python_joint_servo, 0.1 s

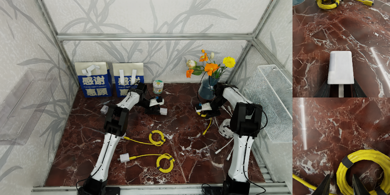R joints -6 136 112 -70 -14 -100, 445 -311 17, -3 26 -97, 100 6 -2, 37. L joints -19 154 131 -52 54 71, 475 -6 20, -13 -81 -57, -99 15 1, 35. Camera -111 84 875, 63 -1 -77, 0 -100 1
right.servo_j([-0.111, 2.368, 1.954, -1.214, -0.252, -1.754])
right.gripper.move(0.037)
left.servo_j([-0.329, 2.695, 2.288, -0.901, 0.945, 1.240])
left.gripper.move(0.035)

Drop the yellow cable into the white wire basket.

right.servo_j([-0.111, 2.368, 1.955, -1.215, -0.252, -1.754])
right.gripper.move(0.033)
left.gripper.move(0.000)
